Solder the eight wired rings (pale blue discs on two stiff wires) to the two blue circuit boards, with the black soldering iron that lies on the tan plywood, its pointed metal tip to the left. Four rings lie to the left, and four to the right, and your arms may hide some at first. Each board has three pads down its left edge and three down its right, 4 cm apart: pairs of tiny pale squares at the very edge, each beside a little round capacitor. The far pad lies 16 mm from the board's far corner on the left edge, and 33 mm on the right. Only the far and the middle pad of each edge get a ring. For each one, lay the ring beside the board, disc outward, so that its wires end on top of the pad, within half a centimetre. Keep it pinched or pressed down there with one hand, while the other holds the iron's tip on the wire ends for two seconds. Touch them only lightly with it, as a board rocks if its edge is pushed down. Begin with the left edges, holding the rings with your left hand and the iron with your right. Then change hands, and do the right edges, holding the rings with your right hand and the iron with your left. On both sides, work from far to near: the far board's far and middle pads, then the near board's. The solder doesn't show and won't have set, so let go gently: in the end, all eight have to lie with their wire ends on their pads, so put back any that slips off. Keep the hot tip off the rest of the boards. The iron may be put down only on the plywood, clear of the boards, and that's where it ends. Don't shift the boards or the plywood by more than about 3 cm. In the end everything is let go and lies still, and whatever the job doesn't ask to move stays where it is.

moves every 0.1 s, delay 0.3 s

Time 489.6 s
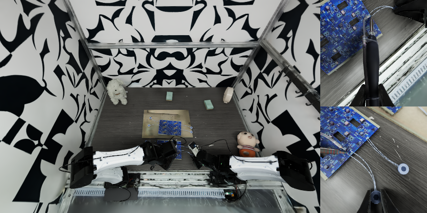C553 R553725317461579548577500563016 L515704300538592509575476438017

hold
L501501501
L502502500
L502502500
L502501500
L502501501
L502501501
L502501501
L502501501
L502501501
L502501501
hold
L501502500
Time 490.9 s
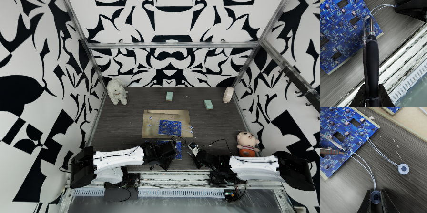C553 R553725317461579547577500563016 L515704300537592509575476438017

hold
hold
hold
hold
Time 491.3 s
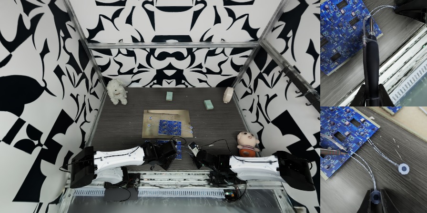C553 R553725317461579547577500563016 L515705300538592509574476438017

hold
hold
hold
L499500500
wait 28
L500495499
L500491499
L500487500
L500483500
L502481501
L505480502
L507480503501499496490
L507480503501499496490
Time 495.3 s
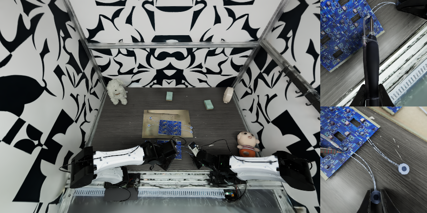C553 R553725317461579547577500563016 L513704300535593508575477438017

L507482502501500496490
L508484502501500496490
L508487502501500496490
R500499501 L508488503501499496490
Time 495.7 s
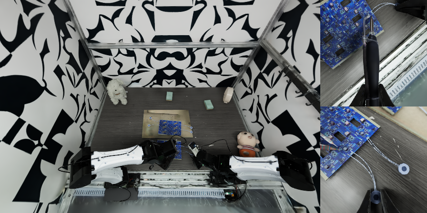C553 R553725317461579547577500563016 L513701300535594508575478438017

L509488503501499496490
R501499501 L509488503501499496490
L508489503501499496490
L505494502
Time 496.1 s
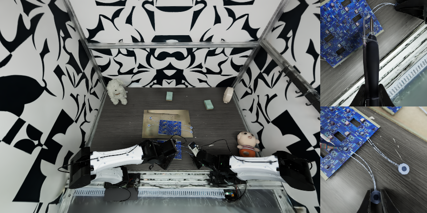C553 R553725317461579547577500563016 L513700299534594508575478438017

L502498501
L502499501
L502499500
L502499500
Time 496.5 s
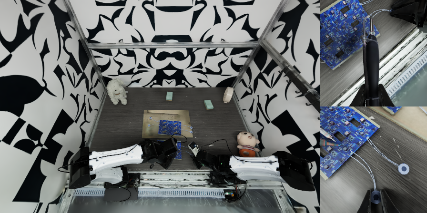C553 R553725317461579547577500564016 L514698300537593509575476438017

L502499501
L502499501
L502499501
L502499501
